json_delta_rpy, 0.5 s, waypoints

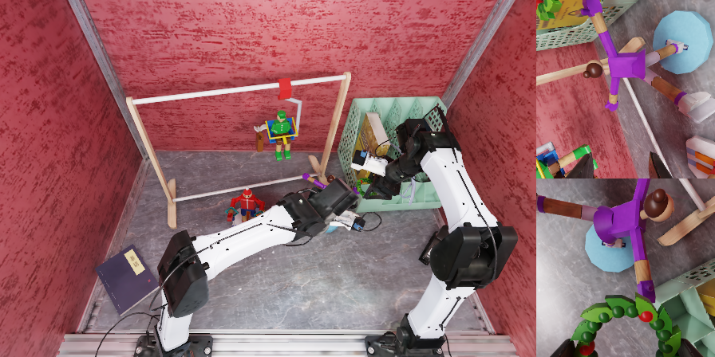R 390 -243 236, 23 34 -91, 92 -38 9, 66. L 324 -83 245, 71 -24 -66, -59 29 -75, 39. Camera -119 73 890, 63 -1 -77, 0 -100 2

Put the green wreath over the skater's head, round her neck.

{"right": {"position": {"x": 57.9, "y": 66.4, "z": -2.5}, "rotation": {"roll": 3.2, "pitch": -1.9, "yaw": 0.1}, "grip": 0.28}, "left": {"position": {"x": 0.0, "y": 0.0, "z": 0.1}, "grip": 0.44}}
